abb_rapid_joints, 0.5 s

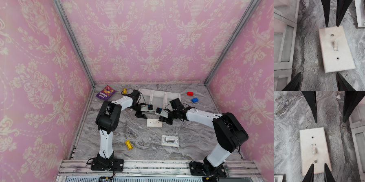R joints 29 99 56 -16 -29 -44, 299 -42 76, 13 64 -76, 99 -17 3, 16. L joints -21 115 77 -37 40 75, 344 58 67, -5 -67 -74, -99 15 -7, 59. Camera -134 88 897, 65 5 -76, 5 -100 -3
T_ROB_R: MoveAbsJ [29.3,98.9,55.7,-16.4,-29.3,-43.6], vmax, fine, tool0;
T_ROB_R: g_MoveTo 16.3;
T_ROB_L: MoveAbsJ [-20.9,115.0,76.9,-37.4,40.1,74.6], vmax, fine, tool0;
T_ROB_L: g_MoveTo 58.6;

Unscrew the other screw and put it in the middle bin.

T_ROB_R: MoveAbsJ [37.2,105.2,72.5,-40.8,-9.9,-33.9], vmax, fine, tool0;
T_ROB_L: MoveAbsJ [-14.8,110.3,50.4,-0.9,57.4,59.6], vmax, fine, tool0;
T_ROB_L: g_MoveTo 87.9;
